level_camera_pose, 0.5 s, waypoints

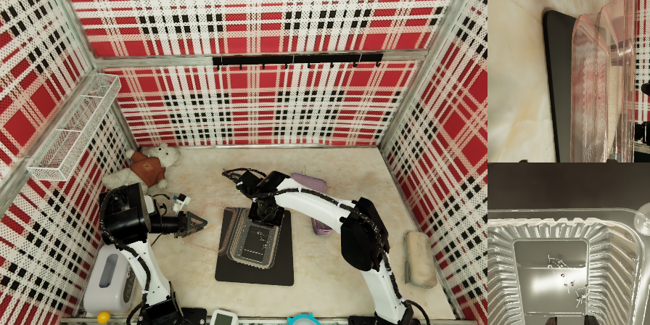R 50 800 430, 0 99 11, 96 4 -29, 18. L -176 850 452, 91 39 17, 41 -91 -11, 47. Camera 899, -2 75 66, 100 3 0
R513700357500599511596504471018 L456712363591539517541409489047

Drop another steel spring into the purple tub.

R510705353507599510589499454018 L456712363591539517541409490048
